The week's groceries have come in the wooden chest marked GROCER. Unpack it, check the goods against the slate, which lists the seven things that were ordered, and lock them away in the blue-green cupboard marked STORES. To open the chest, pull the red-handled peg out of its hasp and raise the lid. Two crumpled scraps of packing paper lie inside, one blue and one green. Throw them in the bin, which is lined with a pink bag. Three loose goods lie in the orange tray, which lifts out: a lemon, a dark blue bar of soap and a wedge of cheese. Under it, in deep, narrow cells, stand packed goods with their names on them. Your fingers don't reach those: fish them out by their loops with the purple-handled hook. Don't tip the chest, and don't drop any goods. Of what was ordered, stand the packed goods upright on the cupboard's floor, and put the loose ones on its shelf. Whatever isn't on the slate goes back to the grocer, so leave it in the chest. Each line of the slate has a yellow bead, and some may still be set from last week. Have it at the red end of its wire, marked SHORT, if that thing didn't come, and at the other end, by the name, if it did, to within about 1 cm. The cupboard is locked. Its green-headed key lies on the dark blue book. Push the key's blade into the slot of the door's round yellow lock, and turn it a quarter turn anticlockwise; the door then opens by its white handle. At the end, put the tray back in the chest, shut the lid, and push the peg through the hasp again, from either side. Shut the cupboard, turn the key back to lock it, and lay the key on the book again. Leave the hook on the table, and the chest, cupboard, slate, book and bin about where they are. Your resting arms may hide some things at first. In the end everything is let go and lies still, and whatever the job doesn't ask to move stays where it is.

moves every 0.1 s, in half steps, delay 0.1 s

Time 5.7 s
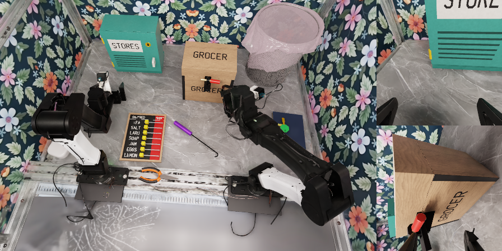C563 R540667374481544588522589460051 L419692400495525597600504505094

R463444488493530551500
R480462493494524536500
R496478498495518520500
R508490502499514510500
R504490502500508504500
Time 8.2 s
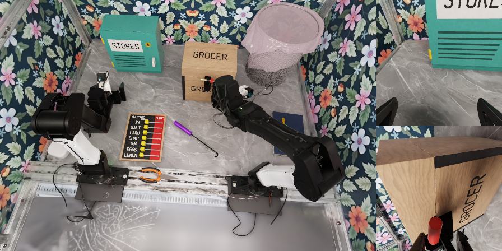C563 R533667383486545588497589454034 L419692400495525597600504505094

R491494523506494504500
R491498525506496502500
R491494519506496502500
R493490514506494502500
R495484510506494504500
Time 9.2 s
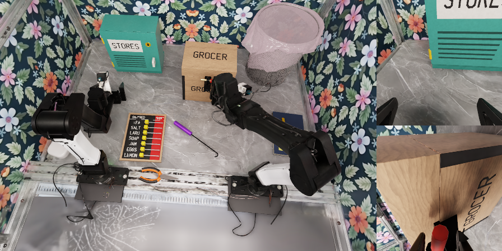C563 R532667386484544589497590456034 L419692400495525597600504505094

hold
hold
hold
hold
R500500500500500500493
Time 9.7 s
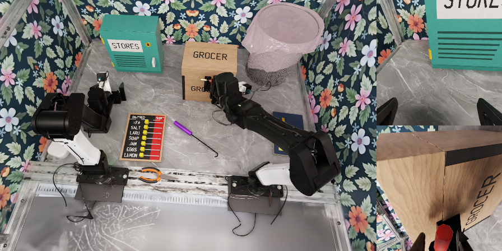C563 R531667386483543589497590456034 L419692400495525597600504505094

R500500500500500500493
R500500500500500500486
R500500500500500500486
R500500500500500500487
R500500500500500500490
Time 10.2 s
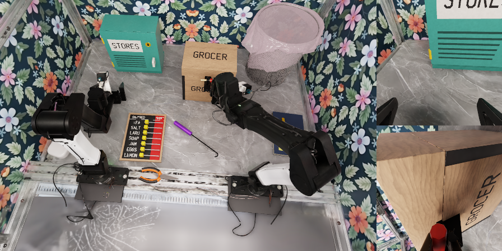C563 R531667386483543589497590456015 L419692400495525597600504505094

R502500500500500500491
R500500500500500500491
hold
hold
hold
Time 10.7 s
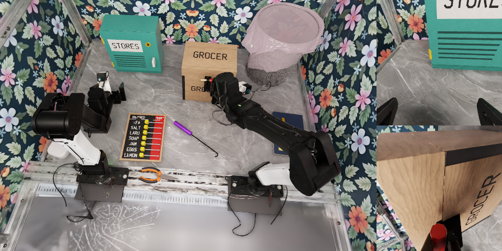C563 R531667386483543589497590456015 L419692400495525597600504505094

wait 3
R502500498500506498490
R504500498500510496490
R516500497500510496490
R528500498500510496490
R540500498500510498490
R546500493500508498490
R550500493500508498490
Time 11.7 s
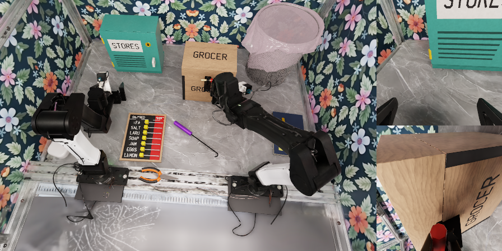C563 R533667386484544589498589455015 L419692400495525597600504505094

R548500493502506498490
R538500494
R534500494
R532500494
R532500494
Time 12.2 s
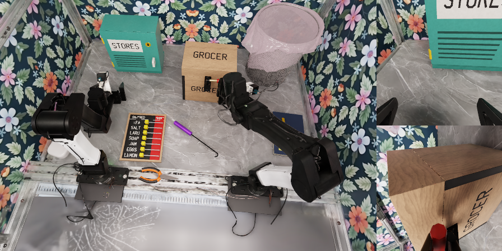C563 R539667386486544589498589455015 L419692400495525597600504505094

R530500492
R517504491
R505510490
R503512490
R501512490
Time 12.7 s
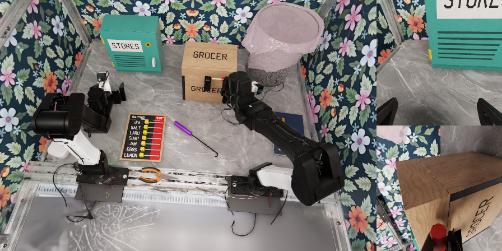C563 R542665386488543590497590457015 L419692400495525597600504505094

R503512490
R503512490
R502508492
R502504496
hold
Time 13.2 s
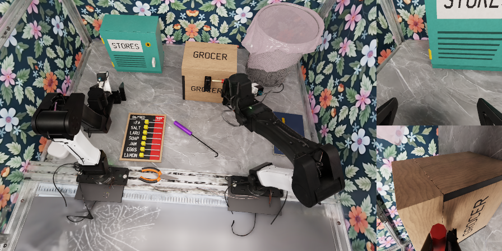C563 R543667385487543589497590456015 L419692400495525597600504505094

hold
hold
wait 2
R526508494492500500490
R554516491486500499490
R563538484470498498490
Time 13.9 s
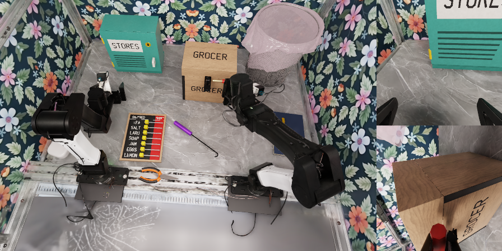C563 R547666385488543589496590456015 L419692400495525597600504505094

R553562477456494497490
R538580472444490495490
R532576472440488498490
R535572478440488498490
R537572478438488500490
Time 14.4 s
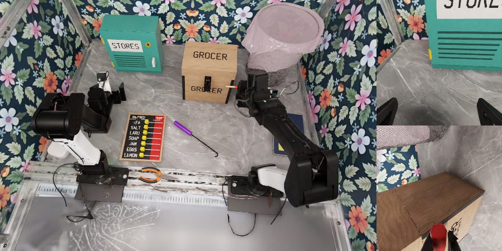C563 R559676383490565575497575434015 L419692400495525597600504505094

R537574482436488500490
R539572484436488500490
R539570488438488500490
R541568489438490500490
R544568493436490500490
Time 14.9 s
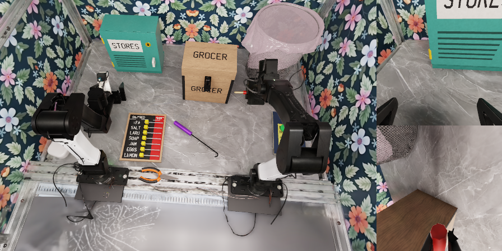C563 R570688386490586550500550413015 L419692400495525597600504505094

R546566495436490500490
R548566495434492502490
R550566491432492502490
R539566484438494502490
R528564472444494501490
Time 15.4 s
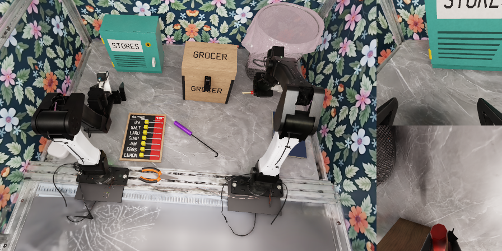C563 R582699395490597522503522403015 L419692400495525597600504505094

R516556461450494503490
R510550459460496502490
R506544462468498500490
R504540462474500500490
R500532464476502499490
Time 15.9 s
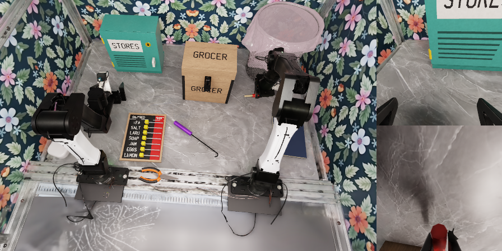C563 R585706395488599510505510401015 L419692400495525597600504505094

R500532466478502499490
R500536466478502499490
R498540466478502501490
R498544464478502501490
R498546464478502501490
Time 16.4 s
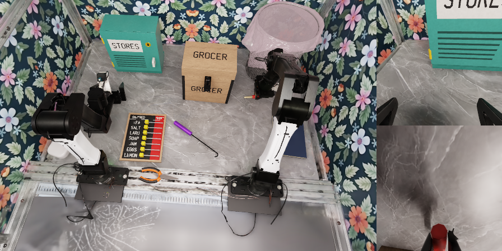C563 R585708395489599509506509401015 L419692400495525597600504505094

R498540464478502501490
R498534464478502501490
R498530462480502501490
R498528462480502501490
R498526462478502501490
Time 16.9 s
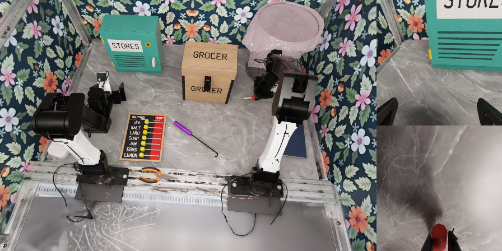C563 R585711395488599509506509401015 L419692400495525597600504505094

R498520466480502501490
R498512472484502501490
R499502480490502499490
R499496490
R500496494
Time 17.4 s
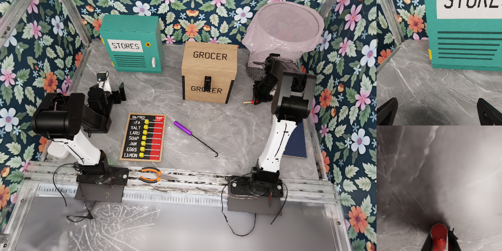C563 R585714391488599501505502400015 L419692400495525597600504505094

R500496496
R500496500
R500496504
R500496506
R500496506
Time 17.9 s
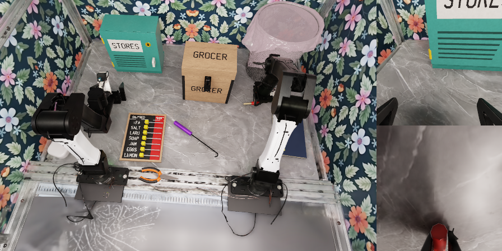C563 R585714390489599499505499400015 L419692400495525597600504505094

R498496506
R498496506
R498498506
R500498506
R500498506504500502536
R498498506502500502536
R498498506504498502525
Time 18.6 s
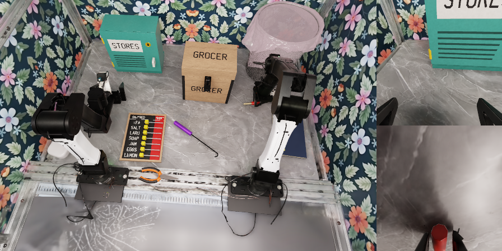C563 R585714390489599499505499400049 L419692400495525597600504505094

R498498504
hold
hold
hold
hold
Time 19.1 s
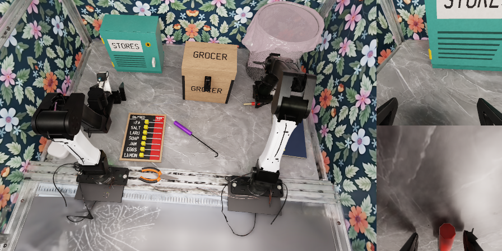C563 R585713391489599500505501400049 L419692400495525597600504505094

R498500496
R498500496
R500480496
R500458496
R500436496
R500418500
R515418481502488500500
R530428458498476500500
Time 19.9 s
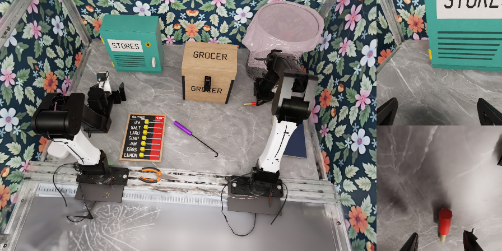C563 R585705391489599501506502400049 L419692400495525597600504505094

R544446433496464500500
R551458421494456500500
R536474434494462500500
R534480434494456500500
R538480432496452500500
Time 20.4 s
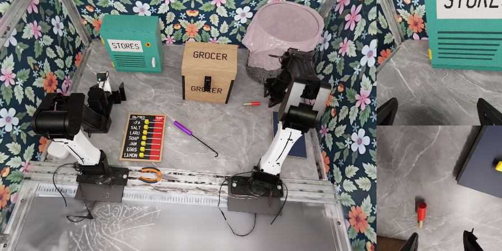C563 R594698381488599499525502403049 L419692400495525597600504505094

R530484440496460500500
R538478436496458500500
R542476433496454498500
R533482442496460498500
R536480438494460498500
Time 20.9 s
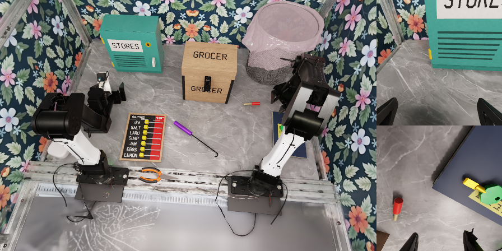C563 R602694370488599497547503412049 L419692400495525597600504505094

R532482440494460498500
R532484440494460498500
R523488453494470498500
R520488459494474498500
R516490463494476500500
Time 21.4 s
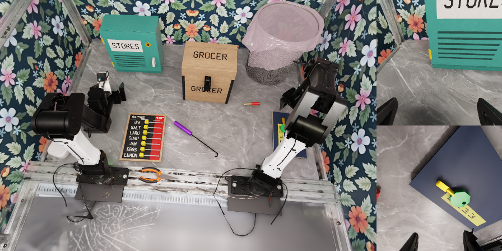C563 R608692363489599495563503422049 L419692400495525597600504505094

R516490461494478500500
R516490463494482498500
R510490467494484498500
R508492469494486498500
R508492471494486500500
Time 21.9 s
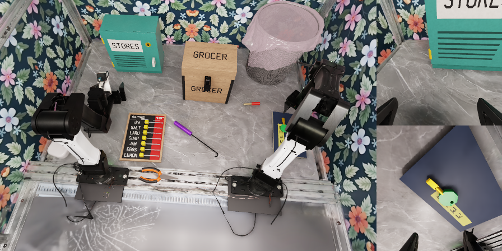C563 R610691359490599494570503429049 L419692400495525597600504505094

R510492469494488500500
R508492473494488500500
R505494478494492500500
R499496482494494500500
R499496484494496500500
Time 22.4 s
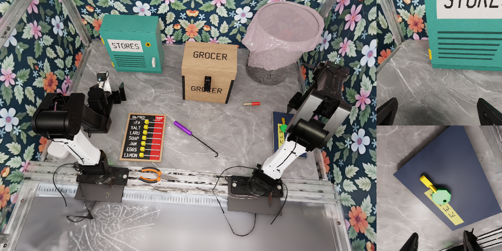C563 R612690357490599493574503433049 L419692400495525597600504505094

R499496486494498498500
R497496486494500498500
R499496488
R498498492
R498500496
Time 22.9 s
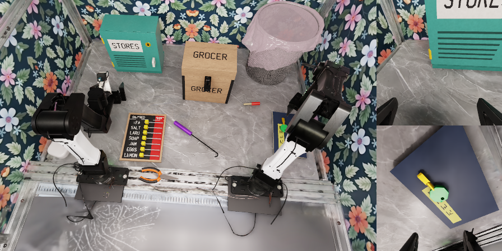C563 R612689355490599491575501433049 L419692400495525597600504505094

hold
hold
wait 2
R500530504498508502505
R500558506496516504505
R502556508498514504500
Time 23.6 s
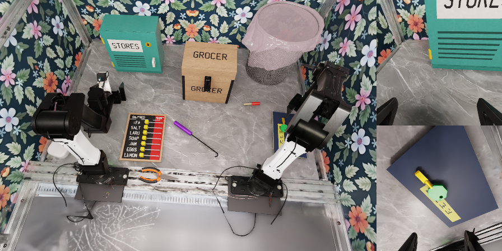C563 R611692354490599489573500432054 L419692400495525597600504505094

R505564516500514502500
R507566520502514502500
R507562518500512502500
R505560518502510502500
R503552518504508502500
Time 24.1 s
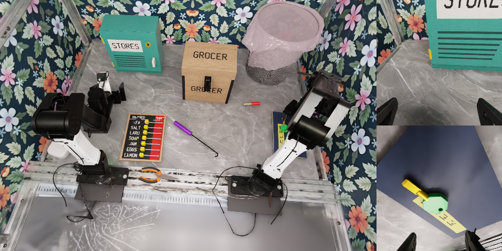C563 R611701354489599488569499428054 L419692400495525597600504505094

R501548514504506502500
R501536514502506504500
R501534514
R499534514
R497536510
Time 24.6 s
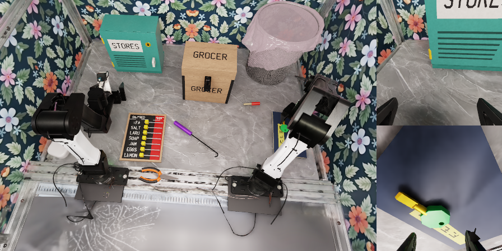C563 R612705354489599488568499426054 L419692400495525597600504505094

R496536508
R496536508
R497532510
R497528510
R499522512
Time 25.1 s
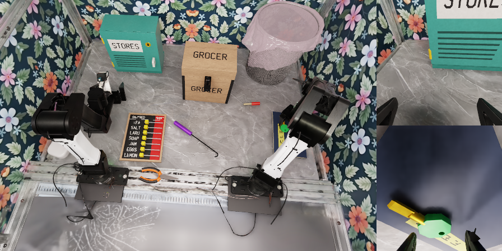C563 R611708354489599488568499426054 L419692400495525597600504505094

R499520510
R497518510
R497518510
R496514508
R498508506
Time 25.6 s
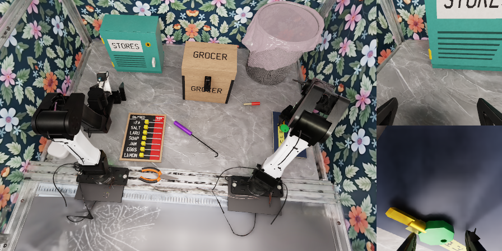C563 R611711354487598488567500426054 L419692400495525597600504505094

R500502504
R500502504
R500502504
R500502504
R500502504
R500502504
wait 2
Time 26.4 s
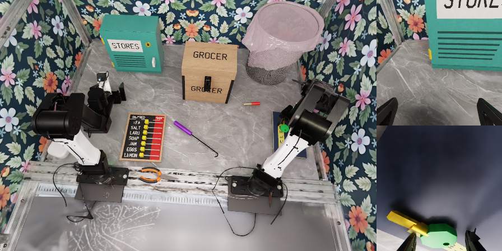C563 R611711355486598489566501425054 L419692400495525597600504505094

R502502502500498498493
R502502502500498498493
R504502500500500498486
R504502498500500498486
R502500498500500498486
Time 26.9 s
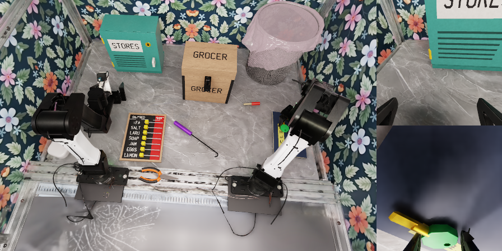C563 R611711355487599490566501425037 L419692400495525597600504505094

R500502498500498498486
R502502498500500500486
R502500496498500500493
R502500496498500500493
R500502498500498500493
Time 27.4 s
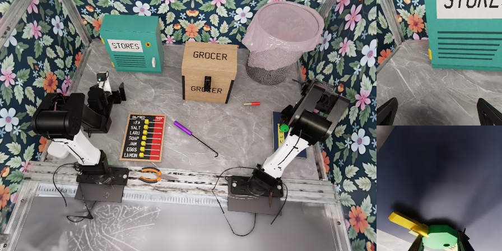C563 R611711355487599490566501425035 L419692400495525597600504505094

hold
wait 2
R496472498 L500500500500500500460
R494444498 L500500500500500500460
R474424500504498506490 L500500500500500500460
R454406501507498510490 L500500500500500500481
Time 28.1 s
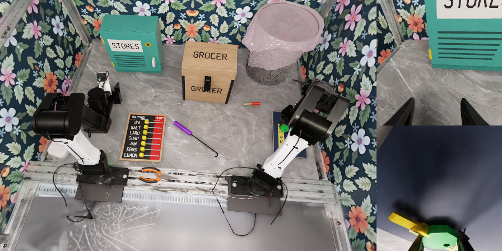C563 R611709355486598489566501425036 L419692400495525597600504505046

R442404502511498511490 L500500500500500500490
R424408503513498515490 L508490498502504500500
R414416501513500519490 L516480493504508498500
R406420500513502521490 L521470491506510498500
R426436497509502517490 L517472491504508498500
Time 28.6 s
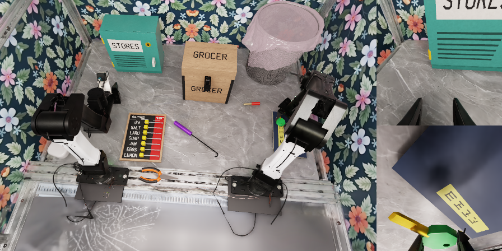C563 R600697357480598497568512428035 L419690399496523597600503503036

R423440493509504519490 L519476489504510498500
R417440491509504521490 L525480486502512498500
R403434492511502523490 L529476486502514498500
R423440493509502519490 L523480489502510498500
R423440493509502519490 L523480489502510498500
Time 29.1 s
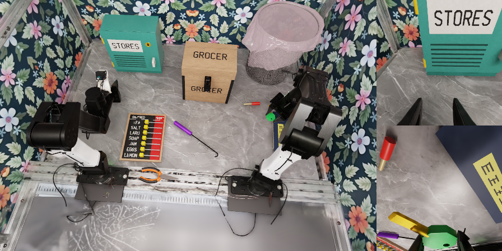C563 R587690359471596504568523431035 L422684398501519598600503498036

R421442491509504521490 L525484488500512498500
R405434494511502523490 L529478486502514498500
R425442491509502519490 L523482489502512498500
R425442493509504521490 L525484486502512498500
R421442493509504523490 L527484486500512496500
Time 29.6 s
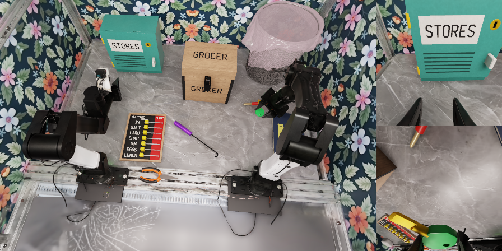C563 R575683360463592509566533432035 L425680397507516598600502493036

R408434496514502525490 L531476484502514496500
R428442494511502519490 L523482489502512496500
R428442498513504521490 L523482489502512498500
R424442503515504523490 L525482488500512496500
R408436506518502525490 L529472486504514496500
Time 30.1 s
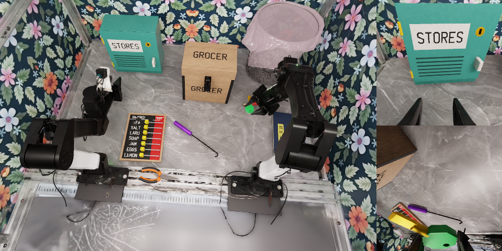C563 R562677360454588513563543435035 L429676395513515598599501487036

R430442504515502521490 L523476489504510496500
R430442508517502523490 L525478490502510498500
R427442510518502525490 L525476490502512498500
R409436514522500527490 L529466490504514496500
R430442508519500523490 L522470493504510496500
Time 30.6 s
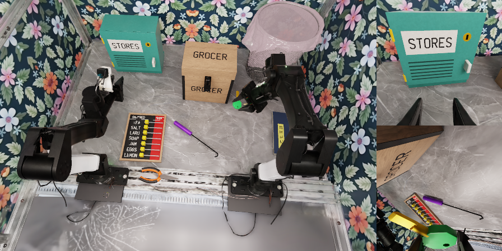C563 R548671362445581518559553439035 L433672392519512597598500481036

R433440514520502525490 L526468494506512496500
R429438518522502527490 L526462494506512496500
R411432519524500531490 L530454494508514496500
R431438514522500525490 L524456497508512498500
R431434520524500527490 L524456497508512498500
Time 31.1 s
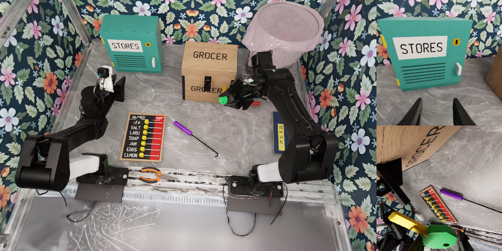C563 R535667364436573524552564443035 L437668391525510596597500475036

R427432524526500528490 L526458494508512496500
R411426525530498532490 L532452492508514496500
R433430520526498526490 L526456494508512496500
R433424524528500528490 L524454495508512496500
R428420528530500530490 L524456495508512496500
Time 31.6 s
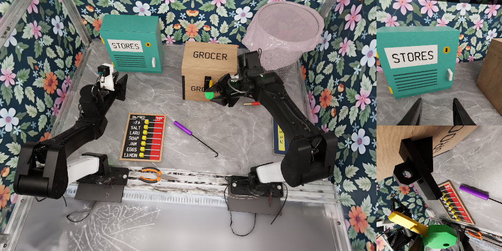C563 R523663368429564529545573448035 L440663389531507595595499469036

R412420531534498534490 L530450492508514496500
R433428526530498528490 L524454495508512498500
R436428534530500528490 L524454493508512498500
R430430540530502530490 L526456492508512496500
R414428541532500532490 L529452490508514496500
